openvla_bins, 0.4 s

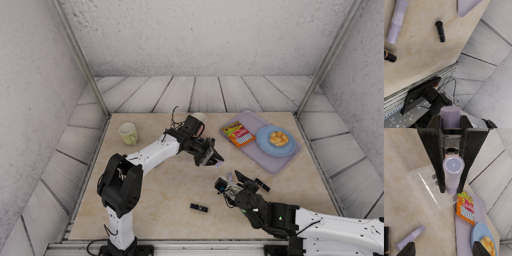R 153 188 754, -24 -44 87, 54 -80 -26, 52. L 109 131 812, 83 46 31, 54 -79 -27, 16. Camera 887, 0 -66 -75

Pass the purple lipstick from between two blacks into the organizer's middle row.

110 110 128 131 128 128 143 128 122 124 132 129 126 0
